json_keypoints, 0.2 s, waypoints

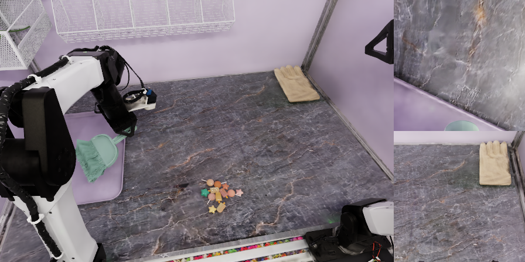R 216 -303 414, 77 -1 -64, -1 -100 0, 47. L 369 223 117, 9 -10 -99, -89 -46 -3, 19. Camera -112 97 628, 65 -11 -75, -17 -99 0
{"right": {"points": [123.5, -302.6, 490.5, 215.9, -270.2, 413.6, 215.3, -336.8, 413.6]}, "left": {"points": [357.9, 235.4, 236.2, 351.6, 214.0, 116.7, 385.7, 231.7, 117.9]}}

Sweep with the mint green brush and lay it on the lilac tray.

{"right": {"points": [123.9, -303.1, 491.5, 215.6, -270.2, 413.8, 215.1, -337.5, 413.8]}, "left": {"points": [373.1, 282.7, 197.6, 363.4, 294.3, 78.1, 382.0, 301.8, 79.0]}}
